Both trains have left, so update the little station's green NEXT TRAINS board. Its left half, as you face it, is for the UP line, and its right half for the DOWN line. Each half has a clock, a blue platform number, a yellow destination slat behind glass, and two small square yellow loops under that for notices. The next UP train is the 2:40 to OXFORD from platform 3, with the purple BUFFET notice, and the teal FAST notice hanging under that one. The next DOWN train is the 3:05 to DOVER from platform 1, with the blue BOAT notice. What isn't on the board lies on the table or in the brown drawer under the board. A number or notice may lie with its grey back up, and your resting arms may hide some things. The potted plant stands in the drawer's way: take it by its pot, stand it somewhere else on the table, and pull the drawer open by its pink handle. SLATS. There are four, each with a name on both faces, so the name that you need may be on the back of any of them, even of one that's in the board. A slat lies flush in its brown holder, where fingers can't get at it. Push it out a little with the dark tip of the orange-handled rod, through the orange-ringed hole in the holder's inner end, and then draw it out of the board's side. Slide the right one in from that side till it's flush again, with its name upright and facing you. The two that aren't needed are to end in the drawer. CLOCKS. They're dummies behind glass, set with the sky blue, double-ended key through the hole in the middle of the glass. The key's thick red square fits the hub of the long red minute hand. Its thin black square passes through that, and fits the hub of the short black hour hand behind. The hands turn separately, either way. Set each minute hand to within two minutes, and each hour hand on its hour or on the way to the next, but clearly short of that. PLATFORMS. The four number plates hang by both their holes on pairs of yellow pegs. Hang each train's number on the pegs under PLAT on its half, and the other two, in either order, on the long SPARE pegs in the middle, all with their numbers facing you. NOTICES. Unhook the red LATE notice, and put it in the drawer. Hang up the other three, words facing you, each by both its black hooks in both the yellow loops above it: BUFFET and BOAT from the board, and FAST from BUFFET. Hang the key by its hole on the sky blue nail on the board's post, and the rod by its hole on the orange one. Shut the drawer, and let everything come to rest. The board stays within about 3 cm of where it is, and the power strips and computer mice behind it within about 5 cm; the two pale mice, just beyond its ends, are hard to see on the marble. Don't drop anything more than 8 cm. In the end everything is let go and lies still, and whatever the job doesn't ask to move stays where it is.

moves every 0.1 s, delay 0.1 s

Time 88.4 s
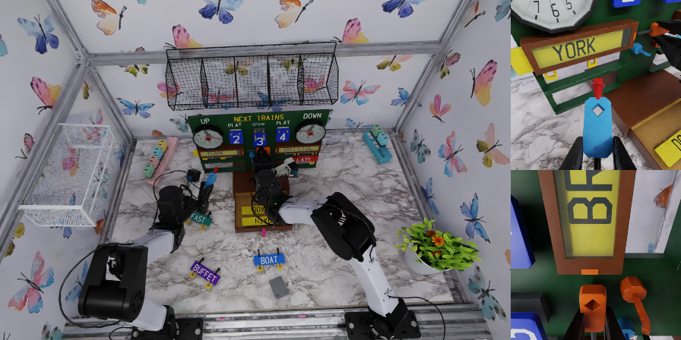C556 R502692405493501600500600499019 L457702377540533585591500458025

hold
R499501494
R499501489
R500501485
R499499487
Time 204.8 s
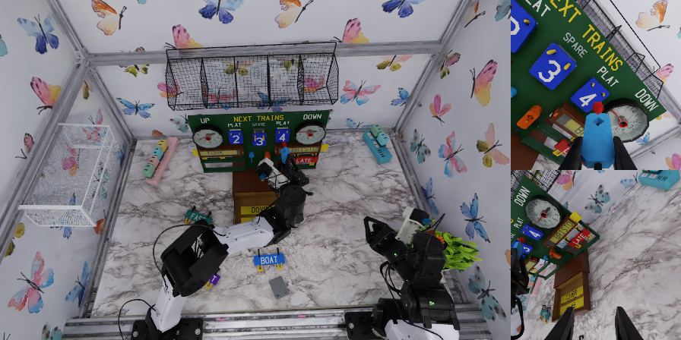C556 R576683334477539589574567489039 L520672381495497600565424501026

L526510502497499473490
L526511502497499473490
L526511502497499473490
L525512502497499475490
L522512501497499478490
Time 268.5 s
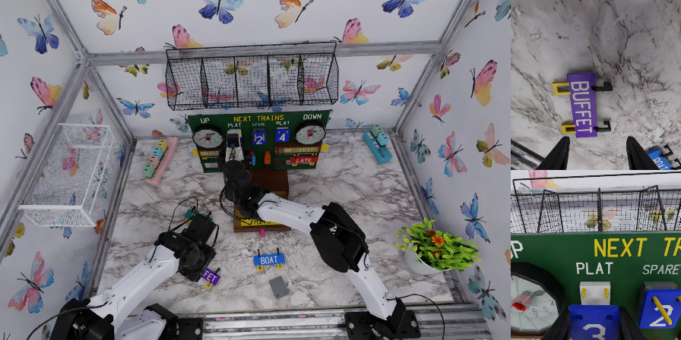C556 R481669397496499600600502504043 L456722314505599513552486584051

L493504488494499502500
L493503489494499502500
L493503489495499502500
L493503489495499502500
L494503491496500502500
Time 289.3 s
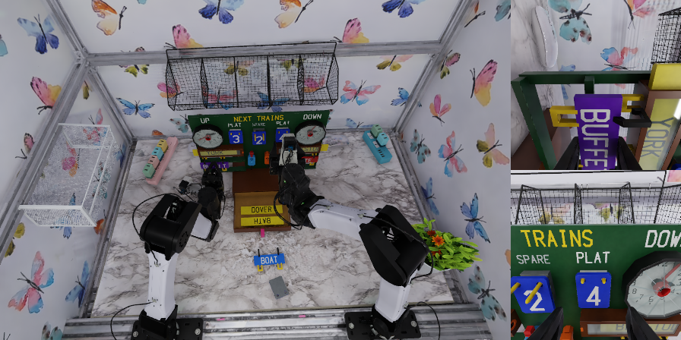C556 R519670394497500600600501503059 L459708400495501600500400501031

L500501503
L500502502
L500503501
L500502501
L500503501
hold
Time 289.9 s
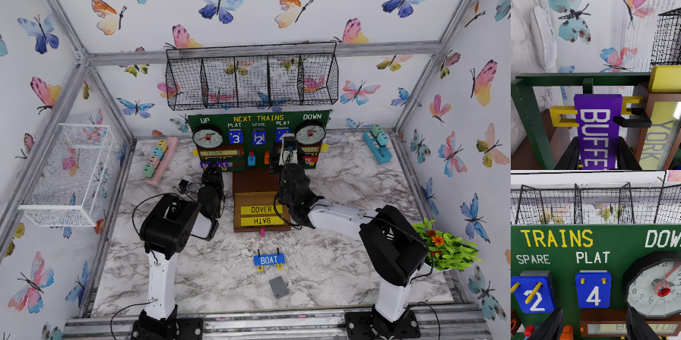C556 R519670394497500600600501503059 L459708400495501600500400501031

hold
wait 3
L500499501
L500499502
L500500503
L500500503
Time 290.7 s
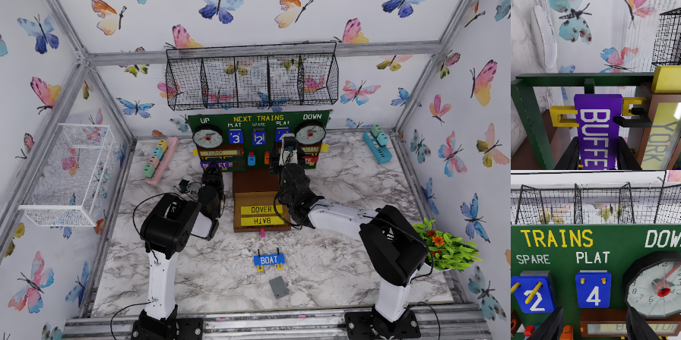C556 R519670394497500600600501503059 L459708401495501600500400501031

L500501502
hold
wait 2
L500501501
L500501502
L500500503
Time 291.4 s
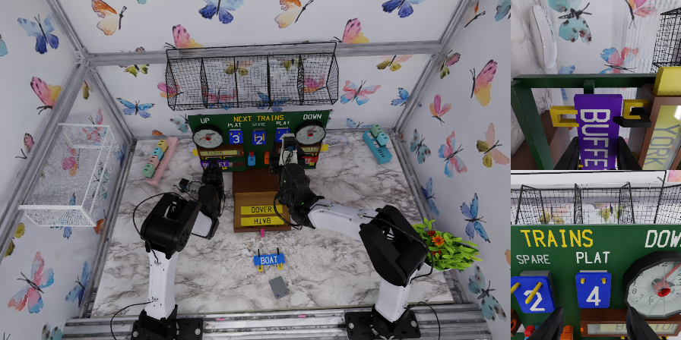C556 R519670394497500600600501503059 L459708402495501600500400501031

L500500503
hold
hold
hold
hold
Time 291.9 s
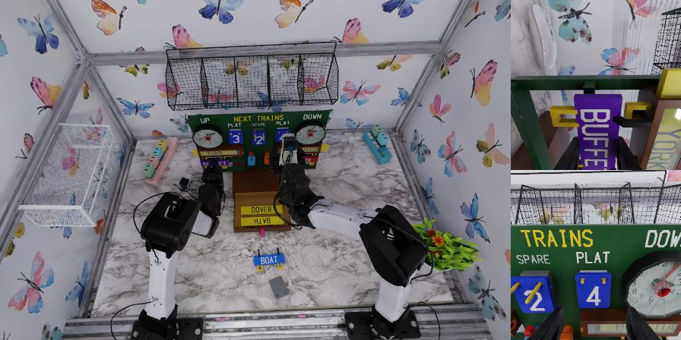C556 R519670394497500600600501503059 L459709402495501600500400501031

hold
L500500502
L500500504
L499500503
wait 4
L500501500
L500503500
L500504500
L500505500
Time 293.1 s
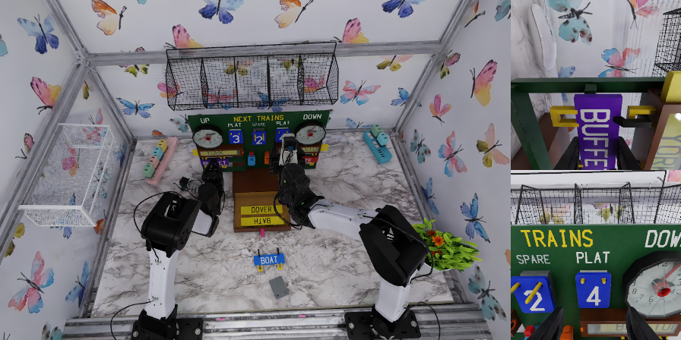C556 R519670394497500600600501503059 L459709403495502600500400502031

L500502500
hold
hold
hold
L500500500500500500514
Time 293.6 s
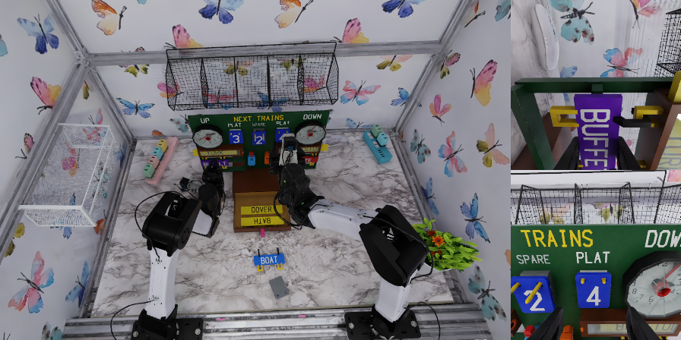C556 R519670394497500600600501503059 L459710403495502600500400502031

L500500500500500500513
L500500500500500500509
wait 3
L502499491
L503499483
L503499483
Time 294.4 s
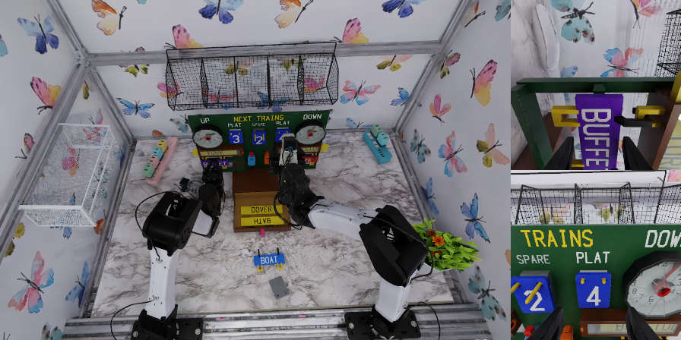C556 R519670394497500600600501503059 L458711403495502600500400502043

L501494481
L503495481
L502489481
L501481484504499498500
L500477486506499498500
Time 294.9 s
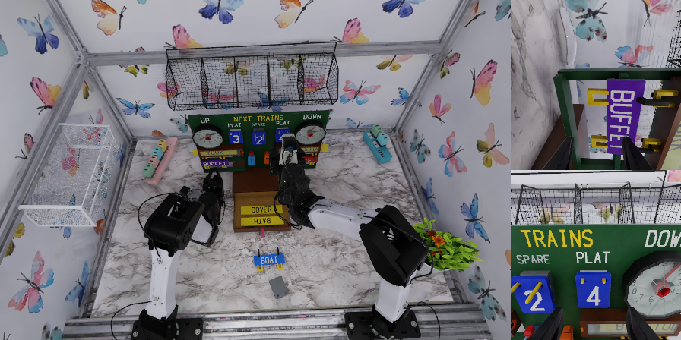C556 R519670394497500600600501503059 L459716396496507600502400507043

L500477487506499498500
L501480487505499498500
L501481487505499498500
L501480489505499498500
L501480492505499498500
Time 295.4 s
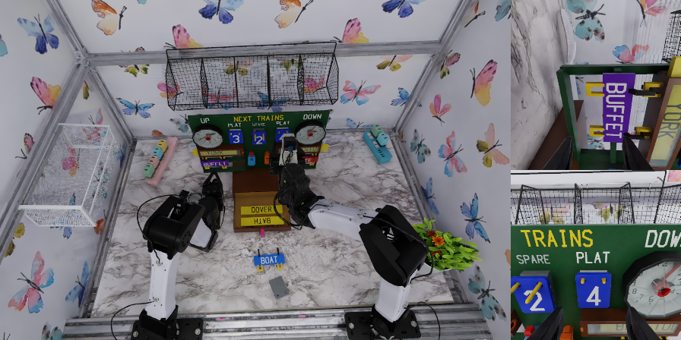C556 R519670394497500600600501503059 L459715392496506600502400506043

L500480495505499498500
L500481496504499498500
L500482496504499498500
L500483496504499499500
L501486497503499499500
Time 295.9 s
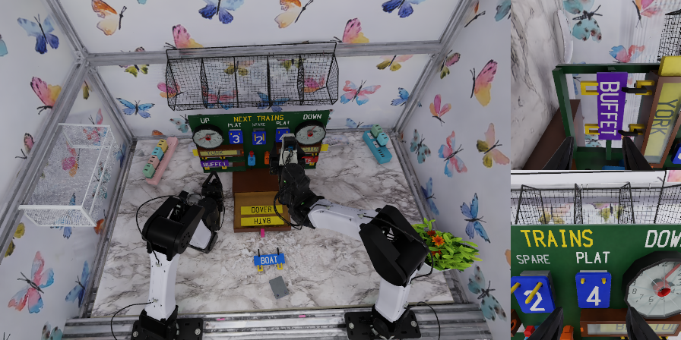C556 R519670394497500600600501503059 L459713391496504600501400504043

L500492498
L500498499
hold
hold
hold
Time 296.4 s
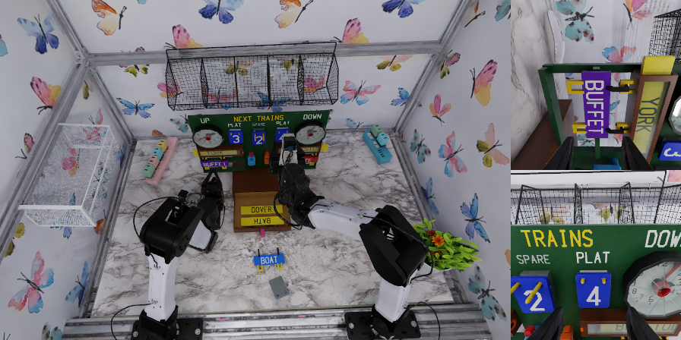C556 R519670394497500600600501503059 L459710391495501600500400501043

hold
R500500511 L496504502492502502500
R500500522 L492507505485504503500
R499500523 L490510504478505504500
R501505519 L489516503474506505500
R501508511 L491526499470507506500
R500507507 L494531497467508506500
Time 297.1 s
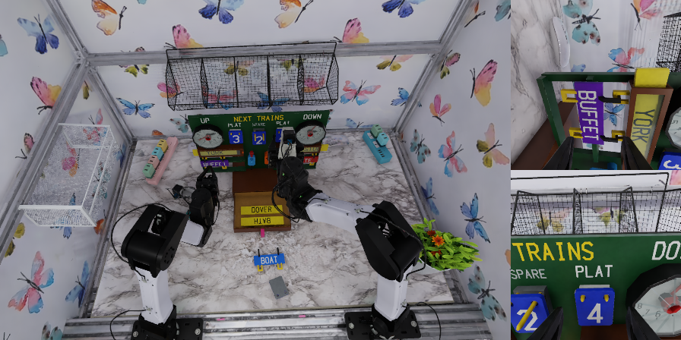C556 R519669399498499600600502502059 L456707392497516599503401516043

R499506506 L494531493467509506500
R500505505 L493529490467508506500
R501505505 L492528486467508506505
R501505504 L492528483466508507505
R501503503 L491526479466508507500
